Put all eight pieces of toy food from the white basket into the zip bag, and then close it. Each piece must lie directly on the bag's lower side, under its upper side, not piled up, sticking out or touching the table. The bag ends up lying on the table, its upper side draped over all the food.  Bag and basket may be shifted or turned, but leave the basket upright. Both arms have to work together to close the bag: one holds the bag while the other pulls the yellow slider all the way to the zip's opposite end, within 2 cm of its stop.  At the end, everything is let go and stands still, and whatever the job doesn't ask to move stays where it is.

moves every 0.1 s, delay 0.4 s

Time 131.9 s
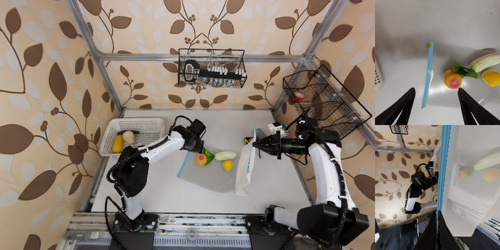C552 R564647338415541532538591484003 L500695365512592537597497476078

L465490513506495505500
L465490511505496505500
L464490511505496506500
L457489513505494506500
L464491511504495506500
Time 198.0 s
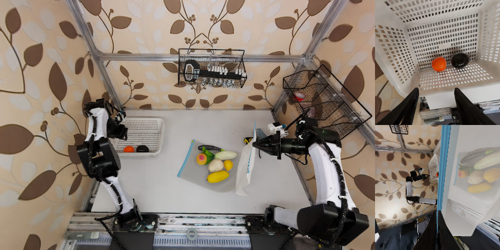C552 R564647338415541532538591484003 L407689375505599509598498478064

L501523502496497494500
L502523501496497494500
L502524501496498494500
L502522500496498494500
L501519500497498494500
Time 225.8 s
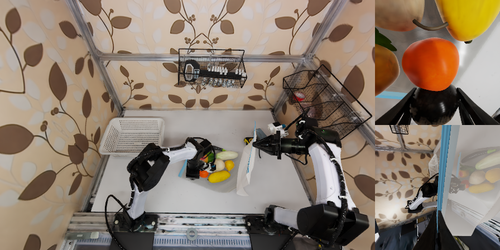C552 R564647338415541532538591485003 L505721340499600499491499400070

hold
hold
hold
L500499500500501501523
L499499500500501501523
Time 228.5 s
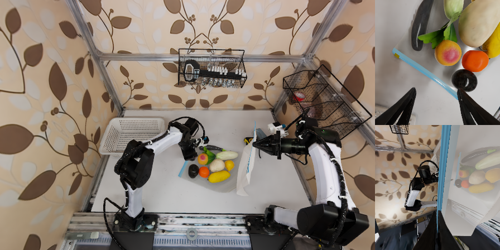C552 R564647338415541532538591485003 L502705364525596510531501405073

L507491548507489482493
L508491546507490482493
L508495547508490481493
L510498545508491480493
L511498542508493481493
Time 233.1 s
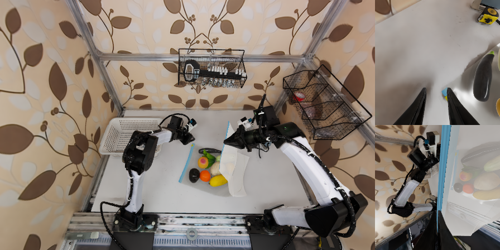C552 R534655347427565521560576477003 L506715395562571534556490418037

R477524526501507486498
R478525525501506486498
R480526522500505486498
R481527521500505486498
R483528519500504486498
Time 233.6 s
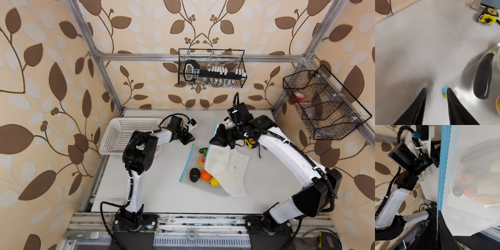C552 R521664352438577517572564472003 L506715395562571534556490418037

R484528517500504486498
R486529516500503486498
R487529515500503486498
R489530514500503486498
R491530513500503486498
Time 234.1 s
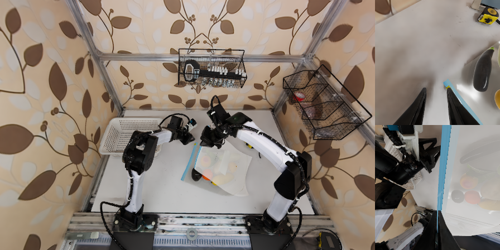C552 R512677357453587512581548468003 L506715395562571534556490418037

R493528512500502487498
R495524511501502488498
R496519509502501490498
R497515508502501491498
R497512508502501493498
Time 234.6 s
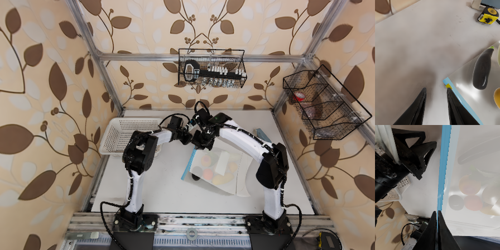C552 R507690359468595506588532465003 L506715395562571533556490418037

R497510508503501494498
R498510508503500494498
R498507507503500496498
R497507508503500496498
R497508508503500496498
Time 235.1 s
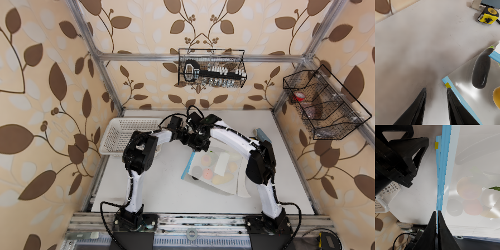C552 R506697360478598503590522463003 L506715395562571534556490418037

R496509508503500495498
R497507507503500496498
R498504506503500497498
R498501506504500499498
R498500507504500499498
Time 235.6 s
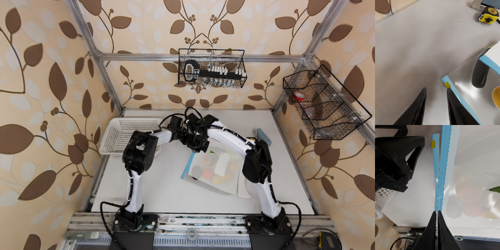C552 R506700360482598502591517463003 L506715395562571534556490418037

R498501507504500499498
R497500507504499499498
R497500506503499499498
R497500506
R499501504
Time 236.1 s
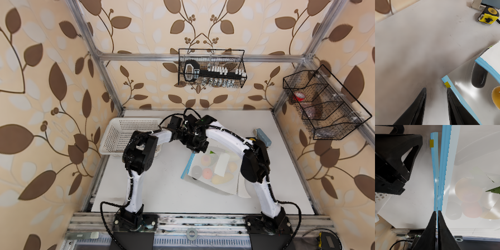C552 R506701360484599502591515462003 L506715395562571534556490418037

hold
hold
hold
L504506499
L507512498
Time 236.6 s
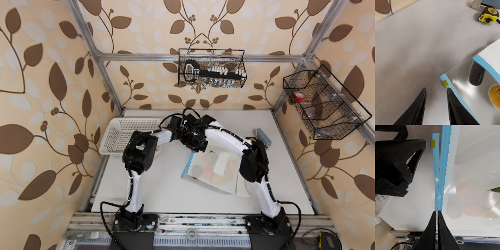C552 R506701361485599504591516463003 L506715395562571534556490418037

L509515498
L508513500
L508514501
L506516501
L506517501
L506518501
L506515501
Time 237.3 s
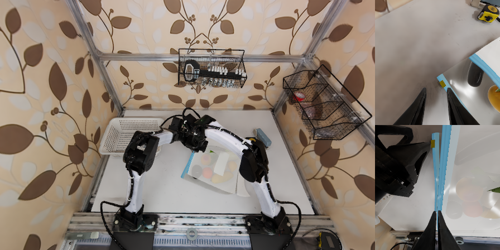C552 R506701361485599504592515463003 L508717393562571533556490418037

L506514502
L506514502
L505513502
L503512502
L502510502
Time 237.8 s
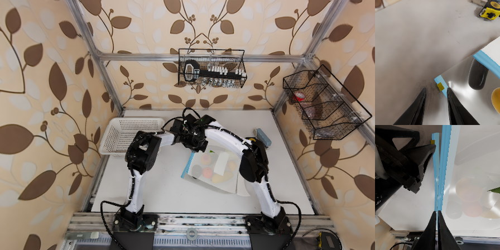C552 R506701362485599504592516464003 L509720392561571533556490418037

L501509502
L501509502
L501509502
L501508501
L501505501
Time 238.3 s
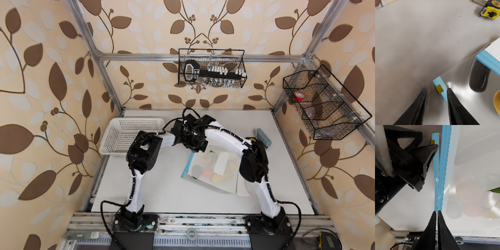C552 R506701362485599504592516464003 L510721392562571534556490418037

hold
hold
hold
hold
hold
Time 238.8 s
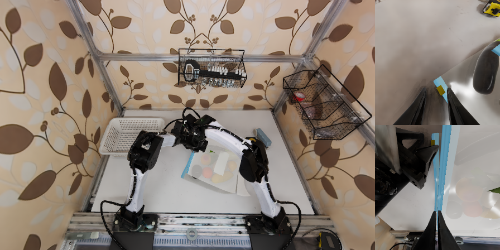C552 R506701362485599504592515464003 L510724393561571534556490418037

L500500500499500500494
L500500500499500500494
L500500500499500500488
L500499500500500500488
L500499500500501500488
L500499500500501500488
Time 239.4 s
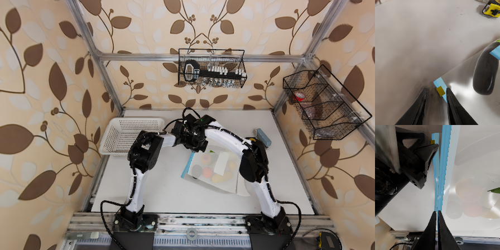C552 R506701362485599504592515464003 L510724393562571534556490418031

L500499500500501500489
L501499499499501500494
L501499499499501500494
L501499499499501500494
L500499500500501500504
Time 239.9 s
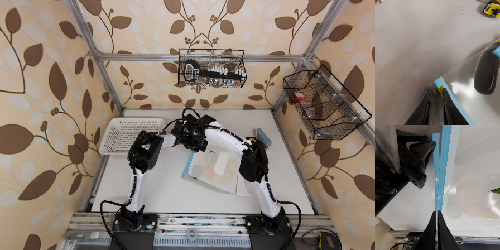C552 R506701362485599504592515464003 L510724393561571534557490418020

hold
hold
hold
hold
hold
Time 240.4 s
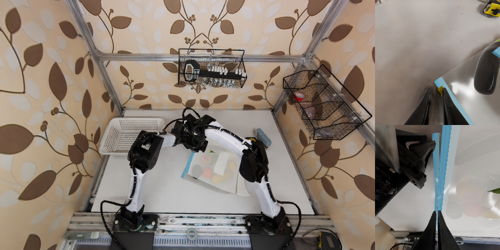C552 R506701362485599504592515463003 L510724393561571534557490418020

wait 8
R501499499501500501498 L500499496
R502498498501500502498 L499499493
R504497497501500503498 L495500484
R507495496502500504498 L491500475
R507488495502500506498 L486500462
R505485496503499507498 L483500456
R504486498502499506498 L487500465
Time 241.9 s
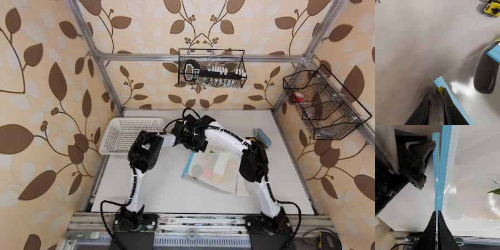C552 R506703362486599504592515463003 L510724393562571534556491418020

R504487499502499505498 L487499465
R505488499502499505498 L486499462
R506488499502499505498 L486499460
R506488499502499505498 L485499458
R504488500502499504498 L485499457499499501500
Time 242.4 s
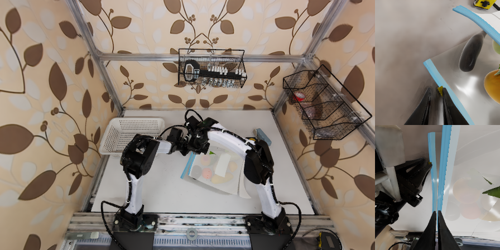C552 R507702360483598505591518463003 L505724380562571534556490418020

R504489501502499504498 L486499460
R504489501502499503498 L486499459
R504489501502499503498 L485500457
R503490501502499502498 L486500461
R502493502 L487500463
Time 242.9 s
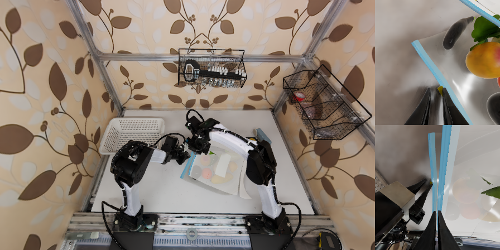C552 R508702359481598505591520463003 L498724365562571533555490417020

R501498502 L488500467
L488500468
L492500478
L493500481
L494501483
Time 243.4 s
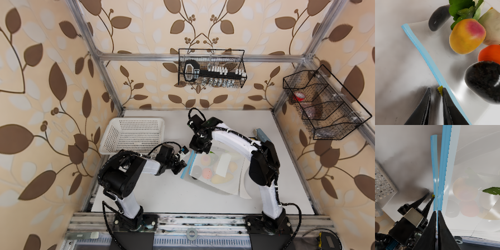C552 R509699359478597506590523463003 L493723352562571533555490417020

L493501481
L493501483
L495501487
L495501488
L495500488
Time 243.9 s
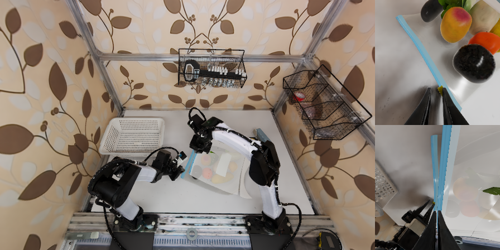C552 R509699360478597506590523463003 L490723345562571533555490417020

L495500486
L496500489
L496500490
L496500491
L497501491
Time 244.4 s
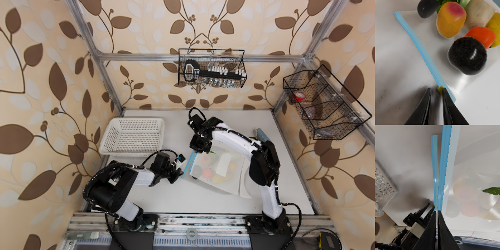C552 R509699360478597507590523464003 L489723342562571533555490417020

L497501493
L498501494
L498500494
L498500494
L498500496
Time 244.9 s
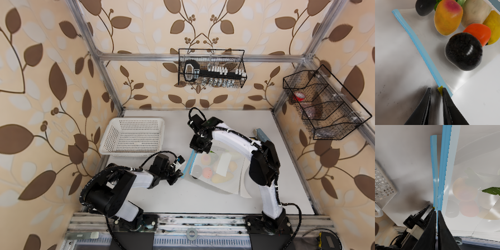C552 R509699360478597507590523464003 L489723340562571533555491417020

L499500498
hold
hold
hold
hold
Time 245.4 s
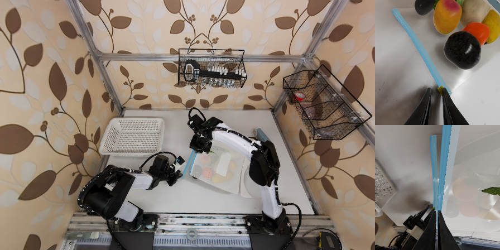C552 R509699360478597507591523465003 L488723339561571534556491418020

hold
L500501500500500500522
L500501501500500500522
L500500501500500500514
L499499504
R500500498 L497490505
L495481506
R499501498 L487475507
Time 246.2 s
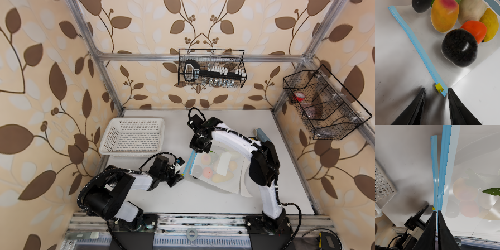C552 R509699360479597508591522465003 L488724338562571532555489417041

R498502499498501499498 L479473511502500501500
R496504499497501497498 L470479509500501502509
R495505500496501495498 L468485505499502503509
R497506500496501495498 L477491501499503503505
R499509498496501493498 L481492500499504502506
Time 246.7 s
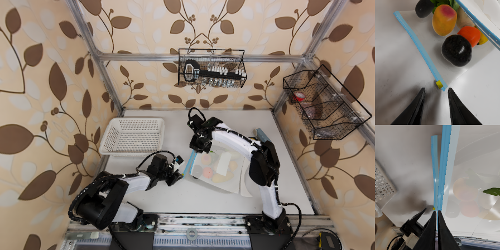C552 R509699360479597508591522465003 L485717340562570534557490418041

R499509496496500492498 L484491501500504500506
R498509496496500492498 L483488505502503500500
R498509495496500493498 L486487505503503499500
R501508494496500494498 L492489504503503500500
R500509495496501492498 L496491503502503500500
